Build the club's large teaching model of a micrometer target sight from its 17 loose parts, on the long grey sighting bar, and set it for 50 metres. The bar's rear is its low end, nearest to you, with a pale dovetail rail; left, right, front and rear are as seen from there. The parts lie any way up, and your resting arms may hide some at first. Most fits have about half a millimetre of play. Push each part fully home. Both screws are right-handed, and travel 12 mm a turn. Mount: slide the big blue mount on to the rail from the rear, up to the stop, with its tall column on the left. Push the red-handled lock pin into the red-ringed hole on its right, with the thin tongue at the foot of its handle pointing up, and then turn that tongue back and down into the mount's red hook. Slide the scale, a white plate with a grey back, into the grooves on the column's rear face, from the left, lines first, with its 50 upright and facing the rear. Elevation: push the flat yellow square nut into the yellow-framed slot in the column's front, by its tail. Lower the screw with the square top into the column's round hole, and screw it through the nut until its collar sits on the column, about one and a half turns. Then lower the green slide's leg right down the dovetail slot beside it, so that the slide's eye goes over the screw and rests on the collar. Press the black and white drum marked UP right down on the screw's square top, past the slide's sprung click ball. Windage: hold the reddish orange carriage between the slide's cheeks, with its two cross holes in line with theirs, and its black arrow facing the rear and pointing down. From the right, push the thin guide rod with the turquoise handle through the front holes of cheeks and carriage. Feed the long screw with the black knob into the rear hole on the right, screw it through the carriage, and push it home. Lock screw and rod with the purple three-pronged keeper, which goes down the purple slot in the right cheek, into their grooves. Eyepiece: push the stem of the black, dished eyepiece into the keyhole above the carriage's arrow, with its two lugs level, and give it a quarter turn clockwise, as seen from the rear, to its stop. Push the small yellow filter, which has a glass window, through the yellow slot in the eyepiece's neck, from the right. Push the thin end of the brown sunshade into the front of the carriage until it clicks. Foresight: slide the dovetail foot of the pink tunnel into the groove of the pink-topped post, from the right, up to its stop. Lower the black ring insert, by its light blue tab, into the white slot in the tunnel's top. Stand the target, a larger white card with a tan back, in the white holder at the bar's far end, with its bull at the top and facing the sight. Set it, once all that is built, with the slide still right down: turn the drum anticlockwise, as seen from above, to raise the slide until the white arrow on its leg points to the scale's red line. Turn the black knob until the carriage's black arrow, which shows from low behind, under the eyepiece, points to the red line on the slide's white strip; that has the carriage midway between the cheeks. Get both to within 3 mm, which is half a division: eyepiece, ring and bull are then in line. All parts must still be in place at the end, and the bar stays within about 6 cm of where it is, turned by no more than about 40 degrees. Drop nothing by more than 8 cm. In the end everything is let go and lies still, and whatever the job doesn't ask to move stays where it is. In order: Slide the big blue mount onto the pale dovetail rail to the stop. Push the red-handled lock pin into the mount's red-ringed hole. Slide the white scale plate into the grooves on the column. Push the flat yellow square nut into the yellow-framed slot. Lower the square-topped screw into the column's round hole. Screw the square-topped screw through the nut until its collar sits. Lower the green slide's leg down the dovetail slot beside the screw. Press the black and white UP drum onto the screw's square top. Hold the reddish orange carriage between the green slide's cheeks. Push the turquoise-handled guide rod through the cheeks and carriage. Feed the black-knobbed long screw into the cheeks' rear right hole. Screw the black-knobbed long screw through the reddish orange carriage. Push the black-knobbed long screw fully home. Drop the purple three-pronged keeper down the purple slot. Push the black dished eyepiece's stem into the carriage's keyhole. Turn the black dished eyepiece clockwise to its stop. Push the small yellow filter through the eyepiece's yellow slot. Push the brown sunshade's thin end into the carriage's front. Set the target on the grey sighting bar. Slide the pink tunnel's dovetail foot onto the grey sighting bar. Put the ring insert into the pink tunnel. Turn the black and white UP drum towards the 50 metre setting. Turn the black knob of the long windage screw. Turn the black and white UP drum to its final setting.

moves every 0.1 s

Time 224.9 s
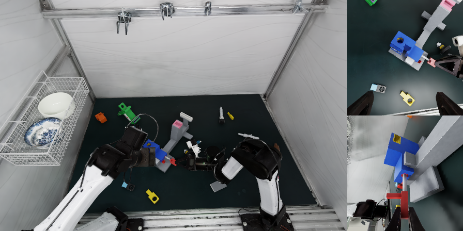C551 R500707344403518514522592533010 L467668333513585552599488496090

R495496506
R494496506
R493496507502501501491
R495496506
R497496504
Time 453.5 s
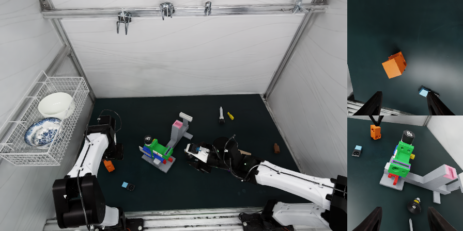C551 R516679339427552543533472590063 L427694341484598511598515515065

L492498507519480497500
L491498507518481496500
L491499506518481496500
L491499507518482497500
L492500507517483497500
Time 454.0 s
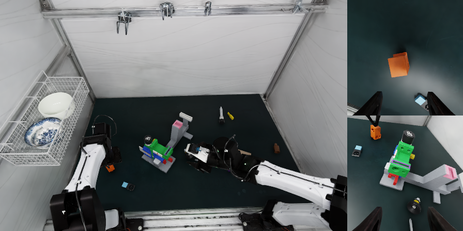C551 R516679339427552543533472590063 L424697338483596520592508537065

L492501508516485498500
L492499509515487498500
L493499510513490498500
L494498512512492499500
L495500512511493499500
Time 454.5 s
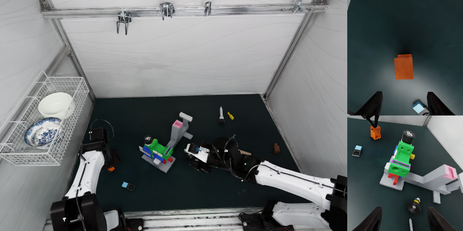C551 R516679339427552543533472590063 L422700337482595525587504549065

L495501511510494499500
L495499511510494500500
L495496511509496500500
L496493512509497500500
L497493511508497500500
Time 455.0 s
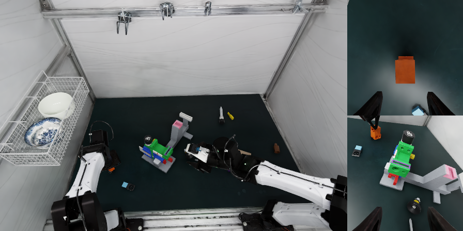C551 R516679339427552543533472590063 L421702337481595526586503552065

L497493510508498500500
L498493510508498500500
L498494508507498500500
L499496505504499500500
L499498503
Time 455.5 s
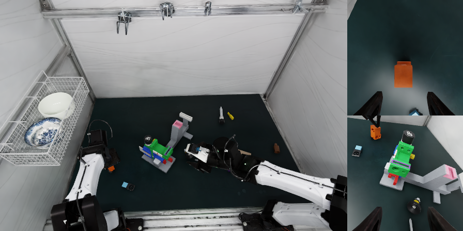C551 R516679339427552543533472590063 L421701340481593532585499553065

hold
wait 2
L499504500
L498507501
L498510502500500500500
L498513503
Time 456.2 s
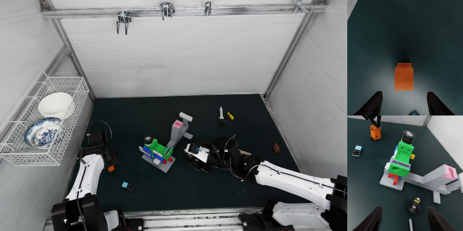C551 R516679339427552543533472590063 L420702340481593533584499554065

L497514504
L497513504
L497512504500500501500
L497512504
L498509503
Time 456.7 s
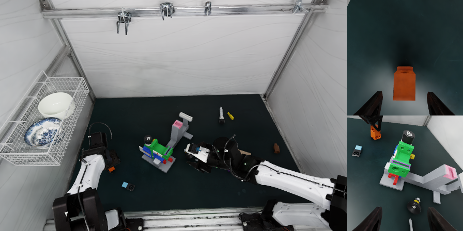C551 R516679339427552543533472590063 L419706341481592533584498555065

L497509504
L497509504
L497509503
L498510502
L498510502
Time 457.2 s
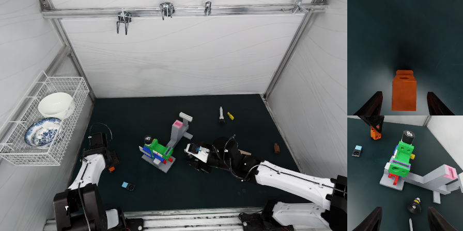C551 R516679339427552543533472590063 L419708342480592533583498555065

L498509502
L499506501
L499504500
L499503500
L500503499
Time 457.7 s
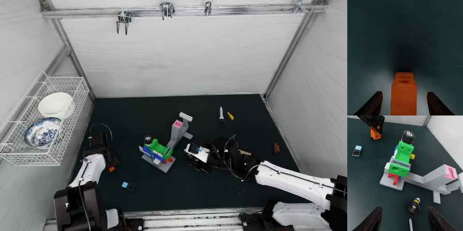C551 R516679339427552543533472590063 L418710343480592533583498555065

L500503499
L500503499
L500503499
hold
hold
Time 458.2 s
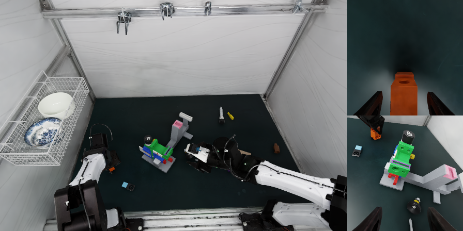C551 R516679339427552543533472590063 L418710343480593532584499554065

hold
L500500499500500500460
L499500499500500500460
L500500500500500500471
L500500500500500500488
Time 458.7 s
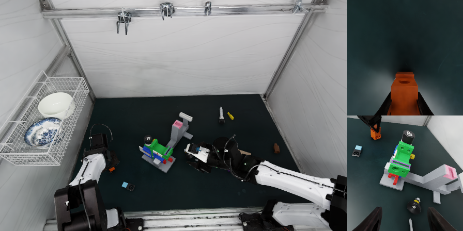C551 R516679339427552543533472590063 L418711343480593532584499554030

L500500500500500500488
L500500500500500500488
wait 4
R508508505498500497500 L500489499
R516517510497500493500 L501479498
R527525514495500489495 L504471497499501501490
R533531513493499486495 L506464499500503503490
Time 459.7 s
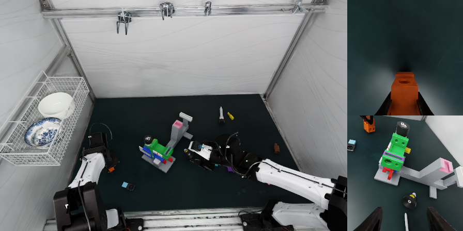C551 R521682343430556544534472590060 L419707342480593531584500554030

R535534510492498485500 L507463500500504504490
R535533505490497486500 L512470498498506505490
R536532501489496487500 L515477497497508506490
R537531499489496488500 L517480496496510506490
R525522496491495491500 L510483497498507505490
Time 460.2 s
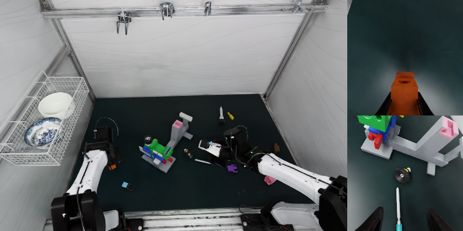C551 R535692348440569541533475591059 L423701342479593529589505546030

R525521493490495493492 L511478500499508505490
R528522491488495493492 L515474501500510505490
R537525492486497493495 L522470502500513505490
R526520491488497495500 L515475501501509504490
R524520487486495497500 L516473499501510504490
